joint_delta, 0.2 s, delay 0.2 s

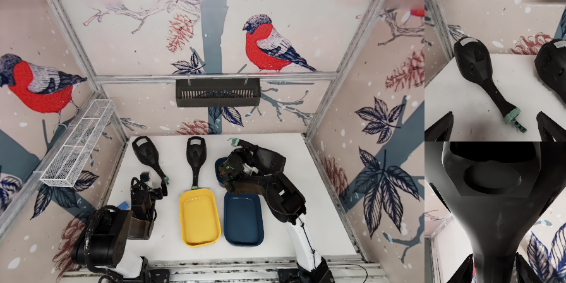R joints 38 131 82 74 86 109, 483 -147 213, 67 -75 2, 53 45 -72, 45. L joints -1 89 13 65 -6 0, 370 317 119, 97 9 -21, 9 -100 -1, 91. Camera -93 43 896, 67 0 -74, -1 -100 0

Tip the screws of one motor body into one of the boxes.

R499480511478442504455
